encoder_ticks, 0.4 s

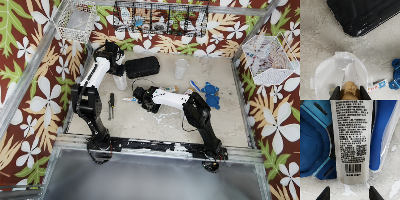R joints 59 125 96 -58 13 82, 244 48 28, 20 -7 -98, -37 -93 -1, 50. L joints -4 100 89 -57 5 8, 406 260 165, 36 -11 -93, -24 -97 3, 24. Camera -178 43 944, 47 2 -88, 7 -100 2
2725,3466,3141,1386,2190,2975,50,2001,3186,3064,1397,2107,2138,24

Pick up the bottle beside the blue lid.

2696,3477,3137,1404,2189,2936,50,2014,3163,2949,1528,2132,2143,20
